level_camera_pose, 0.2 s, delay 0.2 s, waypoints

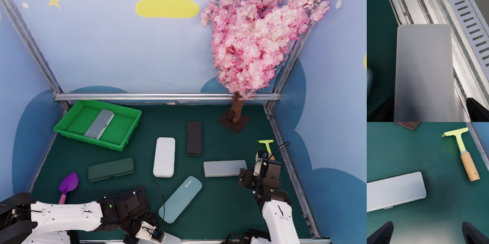R 298 791 388, 13 75 65, 98 0 -19, 92. L -104 869 175, 52 83 -21, -35 -2 -94, 92. Camera 891, 1 76 65, 100 -2 0
R574698347513575565598500481092 L474717294552583479465498406092

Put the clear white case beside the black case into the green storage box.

R574698347512575566598500481092 L475718295553582480465500406092
